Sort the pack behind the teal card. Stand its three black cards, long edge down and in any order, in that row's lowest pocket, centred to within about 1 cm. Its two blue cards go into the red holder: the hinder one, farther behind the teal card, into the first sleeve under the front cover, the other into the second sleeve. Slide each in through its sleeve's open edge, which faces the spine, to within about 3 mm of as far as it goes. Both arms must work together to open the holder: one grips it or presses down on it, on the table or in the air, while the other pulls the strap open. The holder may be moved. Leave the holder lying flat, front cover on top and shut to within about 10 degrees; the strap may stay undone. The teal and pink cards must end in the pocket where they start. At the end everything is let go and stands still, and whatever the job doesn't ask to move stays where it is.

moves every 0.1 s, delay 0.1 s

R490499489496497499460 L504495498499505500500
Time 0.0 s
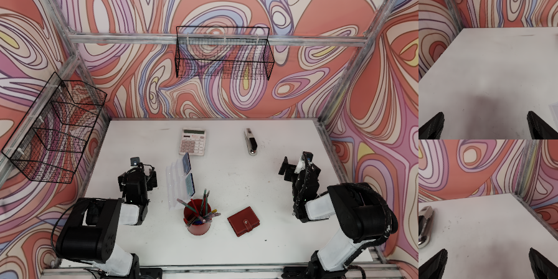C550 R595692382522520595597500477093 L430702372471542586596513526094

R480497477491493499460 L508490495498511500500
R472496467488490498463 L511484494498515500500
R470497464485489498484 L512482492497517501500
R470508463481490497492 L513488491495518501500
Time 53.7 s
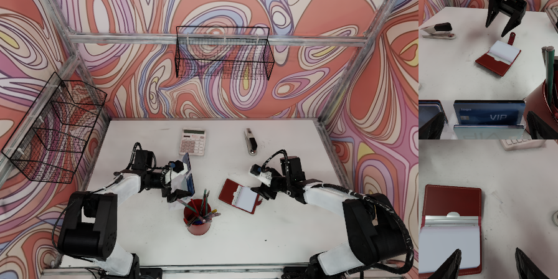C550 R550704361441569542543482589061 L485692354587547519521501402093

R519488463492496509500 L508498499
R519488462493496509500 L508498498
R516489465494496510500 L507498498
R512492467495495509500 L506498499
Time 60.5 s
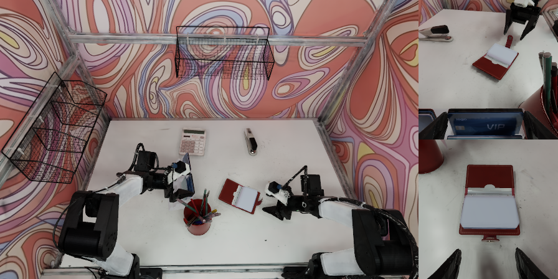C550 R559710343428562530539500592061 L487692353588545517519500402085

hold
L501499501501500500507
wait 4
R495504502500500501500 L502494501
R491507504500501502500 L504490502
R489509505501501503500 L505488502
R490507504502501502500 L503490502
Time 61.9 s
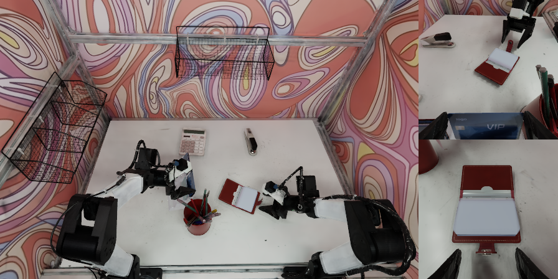C550 R556713345427561532540500592061 L489688354588544518519503402085

R494509500 L499502498497499500500
R495507499 L499502498
R496504499 L499502499
R497502499
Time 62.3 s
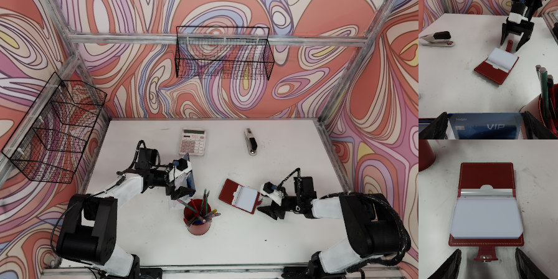C550 R555716346427560532540500592061 L489688354588545518519501402085

R497502498
R497503497
R497503496
R498502496
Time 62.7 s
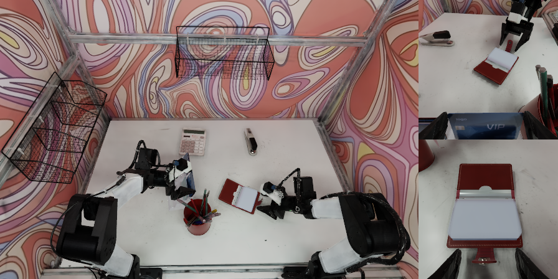C550 R554716346427560532540500591061 L489688354588545518519501402085

R499501498
hold
hold
hold
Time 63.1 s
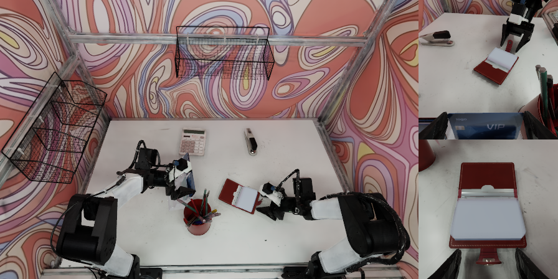C550 R554716346427560532541500591061 L489688354588545518519501402085

hold
L499503499
L498506499
L497509499
L497511498
L496512499
L497510500
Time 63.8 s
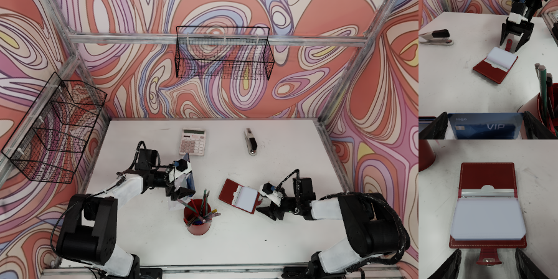C550 R554716346427560532541500591061 L489689353588545517519500402085

L497509500
L498508500
L498508500
L498507500
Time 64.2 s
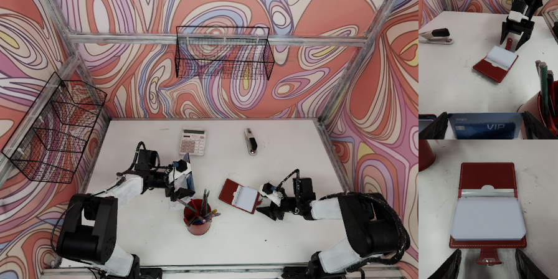C550 R554716345427560532541500591061 L488690353588545518519501402085

L498507500
L499506500
L500503500
hold
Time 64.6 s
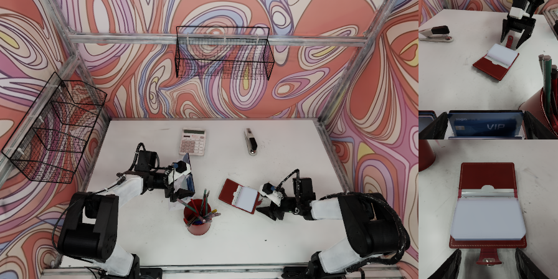C550 R554716345427560532541500591061 L488692353587545518520500402085

hold
hold
L500499499500500499514
L500499499499500499509
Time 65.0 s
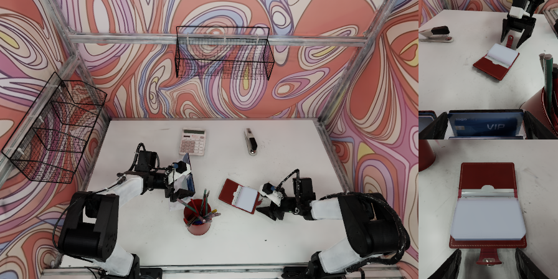C550 R554716345427560532541500591061 L488692354587545518519501402086

L500499499499500499506
hold
hold
hold
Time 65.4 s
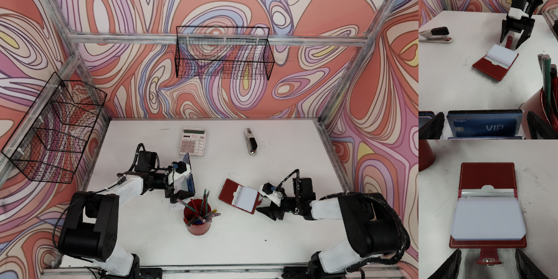C550 R554716345427560532541500591061 L488692353588545517519501402093

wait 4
L499499500
L498499500
L499499500
L501499500
hold
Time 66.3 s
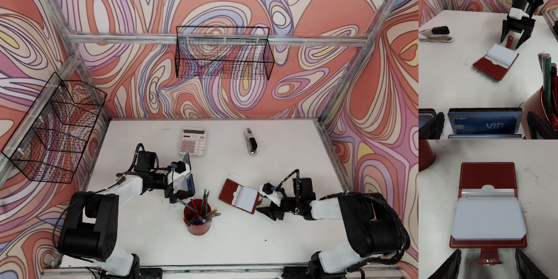C550 R554716345427560532541501591061 L487692353588545518520500402093

L502499500
L502500500
L503500501
L503500501
L502500501
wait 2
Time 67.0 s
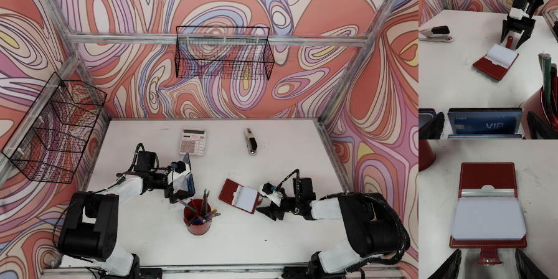C550 R554716345427560532541500591061 L487692353588545518520500402093

hold
hold
hold
hold
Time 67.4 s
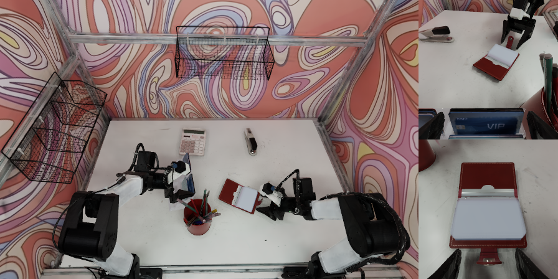C550 R554716345427560532541500591061 L487692354588544518520500402093

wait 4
L499500500
L498499500
hold
L499500500
L500500500
hold
hold
L500501500
hold
L501500500
L500500500
L500500500
L500500501
hold
L500500501500500501488
L500500501501500501488
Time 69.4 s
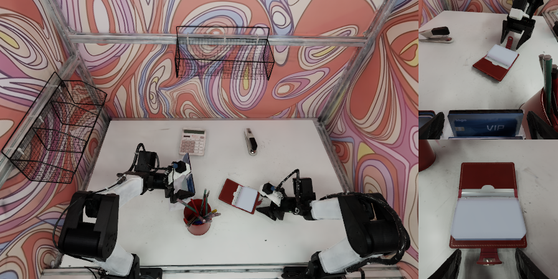C550 R554716345427560532541500591061 L488692354588544518520500402091

L500500501501500501493
hold
hold
hold
L500500500500500500507
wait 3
L502494501
L505487501
L505488501
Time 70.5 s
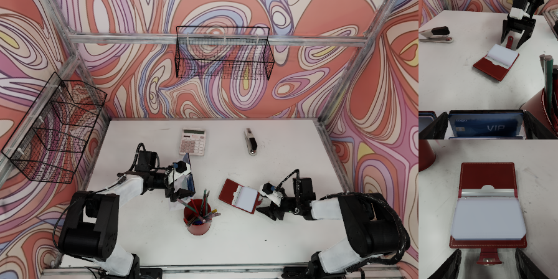C550 R554716345427560532541500591061 L488692354588545518520501402085

L503489500
L501492498
L501492498
L501493498
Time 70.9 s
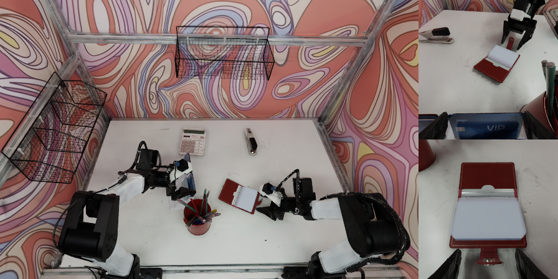C550 R554716345427560532541500591061 L489691355587546518520500402085

L501492498
L501493498
L501495499
L501497499
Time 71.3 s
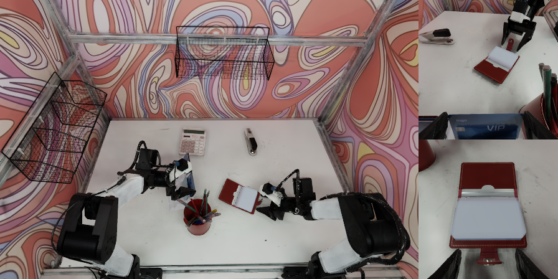C550 R554716345427560532541500591061 L489689354587545518520501402085

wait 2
R500502500
R499503500
R499504500
R499506500
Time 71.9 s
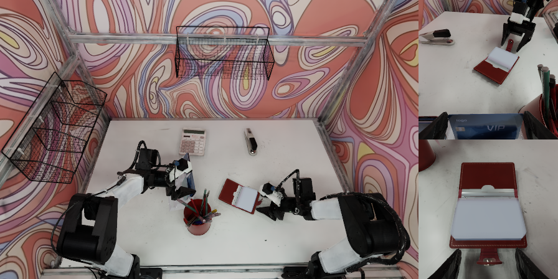C550 R554716345427560532541500591061 L489689354587545518520500402085

R499507501
R499509500
R499508500
R499508501
